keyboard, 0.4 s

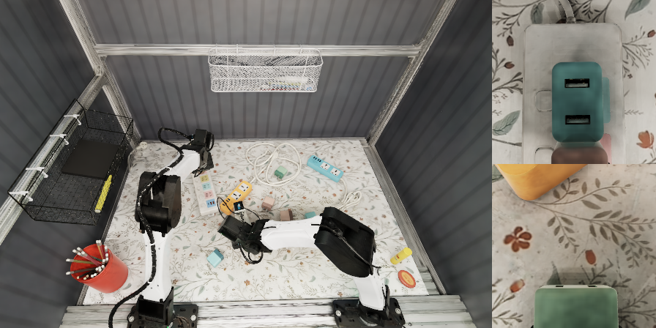R -12 855 382, -15 82 55, 96 -1 28, 40. L -194 800 650, -18 85 51, 95 1 31, 26. Camera 874, 0 77 64, 100 0 0

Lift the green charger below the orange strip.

R> w1 x40 L> f22 s9 k3 x25
